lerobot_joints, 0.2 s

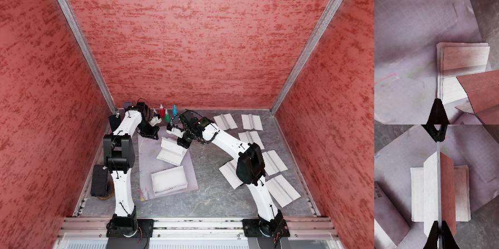R joints 43 130 121 -54 -14 -21, 379 92 121, 16 46 -87, 92 -39 -3, 3. L joints -2 126 110 -71 23 18, 436 226 87, 3 -39 -92, -36 -86 35, 0. Camera -118 62 891, 63 -1 -77, 0 -100 1
{"right_j1.pos": 42.5, "right_j2.pos": 130.0, "right_j3.pos": 120.8, "right_j4.pos": -53.9, "right_j5.pos": -14.2, "right_j6.pos": -21.0, "right_grip.pos": 3, "left_j1.pos": -1.5, "left_j2.pos": 126.2, "left_j3.pos": 109.8, "left_j4.pos": -70.5, "left_j5.pos": 22.9, "left_j6.pos": 18.0, "left_grip.pos": 0}

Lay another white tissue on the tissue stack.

{"right_j1.pos": 42.5, "right_j2.pos": 130.4, "right_j3.pos": 121.5, "right_j4.pos": -53.7, "right_j5.pos": -14.2, "right_j6.pos": -21.0, "right_grip.pos": 0, "left_j1.pos": -1.5, "left_j2.pos": 126.2, "left_j3.pos": 109.8, "left_j4.pos": -70.5, "left_j5.pos": 22.9, "left_j6.pos": 18.0, "left_grip.pos": 0}
